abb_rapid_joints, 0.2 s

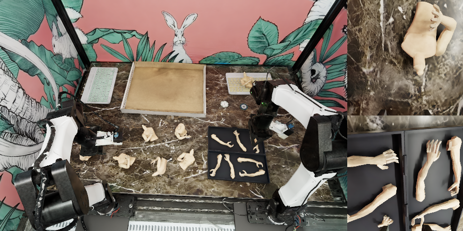R joints 11 102 75 -79 -5 104, 250 -242 96, -28 5 -96, -96 8 28, 28. L joints 23 71 49 -68 13 105, 185 336 99, 8 -22 -97, -99 -13 -5, 32. Camera -119 46 831, 54 3 -84, 5 -100 -1
T_ROB_R: MoveAbsJ [10.7,101.7,75.0,-78.5,-5.5,103.6], vmax, fine, tool0;
T_ROB_R: g_MoveTo 28.1;
T_ROB_L: MoveAbsJ [23.0,71.3,48.6,-67.7,13.2,105.0], vmax, fine, tool0;
T_ROB_L: g_MoveTo 32.5;

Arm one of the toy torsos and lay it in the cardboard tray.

T_ROB_R: MoveAbsJ [11.2,103.4,73.7,-81.3,-6.9,105.3], vmax, fine, tool0;
T_ROB_R: g_MoveTo 27.1;
T_ROB_L: MoveAbsJ [23.9,71.8,50.7,-73.2,15.7,108.0], vmax, fine, tool0;
T_ROB_L: g_MoveTo 31.6;
